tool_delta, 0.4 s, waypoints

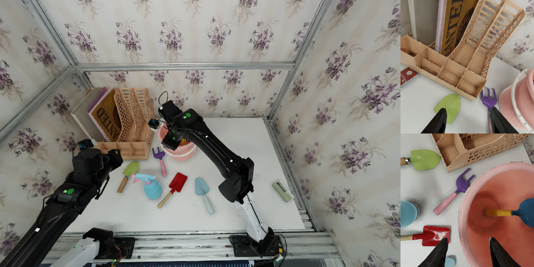R -134 573 436, -38 87 30, 39 -14 91, 49. L -369 567 360, -17 48 86, 86 -36 37, 50. Camera 795, 0 76 65, 100 0 0

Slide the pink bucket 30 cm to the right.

R506490497506504497501 L500500500499499500501
